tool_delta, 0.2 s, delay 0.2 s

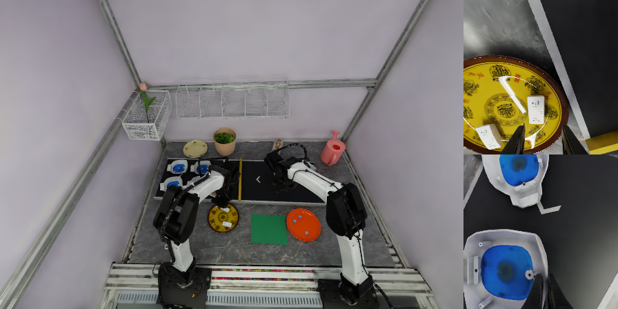R 256 805 504, 39 85 35, 42 18 -89, 6. L -60 834 405, 0 100 2, 46 -2 89, 34. Camera 894, -2 76 65, 100 3 0

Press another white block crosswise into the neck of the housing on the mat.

R432587415520494484494 L495494502503498498501
